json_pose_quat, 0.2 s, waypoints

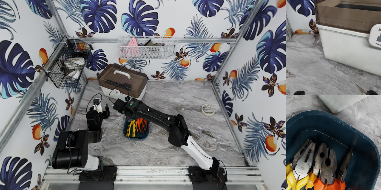R 331 99 108, 50 -13 -85, 30 -90 32, 35. L 377 332 134, 97 6 -23, 5 -100 -2, 63. Camera -134 61 882, 63 0 -78, 0 -100 1
{"right": {"position": [0.331, 0.099, 0.108], "rotation": [0.119, 0.944, 0.189, 0.244], "gripper": 0.035}, "left": {"position": [0.377, 0.332, 0.134], "rotation": [0.025, -0.783, -0.014, -0.621], "gripper": 0.063}}

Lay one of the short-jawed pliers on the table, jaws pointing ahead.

{"right": {"position": [0.324, 0.101, 0.103], "rotation": [0.114, 0.948, 0.192, 0.226]}, "left": {"position": [0.379, 0.336, 0.133], "rotation": [0.027, -0.783, -0.035, -0.620], "gripper": 0.064}}
